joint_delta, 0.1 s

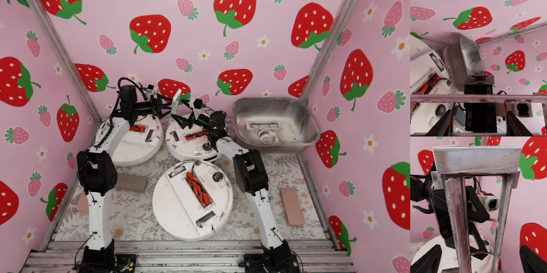R joints 24 143 113 52 -43 8, 556 59 286, 36 89 29, 90 -41 13, 92. L joints -6 133 126 -11 64 -56, 567 94 294, 32 -94 -13, -24 -21 95, 62. Camera -132 -45 908, 65 -1 -76, -1 -100 1

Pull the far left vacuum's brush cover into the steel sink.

R510517544462510485499 L500503501496499499481
